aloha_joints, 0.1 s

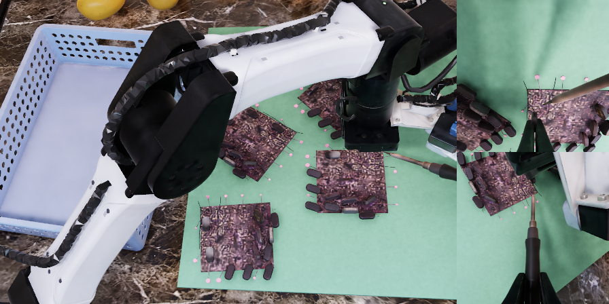R joints 21 48 28 -39 -7 -41, 194 -205 92, 41 30 -86, 84 -48 24, 15. L joints -55 138 117 -68 0 35, 277 -77 39, 1 -1 -100, -100 -2 -1, 4. Camera -121 -3 736, 48 14 -87, 7 -99 -12
[-0.959, 2.407, 2.036, -1.181, -0.007, 0.609, 0.04, 0.358, 0.845, 0.491, -0.683, -0.115, -0.708, 0.15]

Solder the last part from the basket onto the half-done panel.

[-0.959, 2.415, 1.998, -1.150, -0.007, 0.610, 0.01, 0.370, 0.854, 0.479, -0.660, -0.108, -0.695, 0.00]
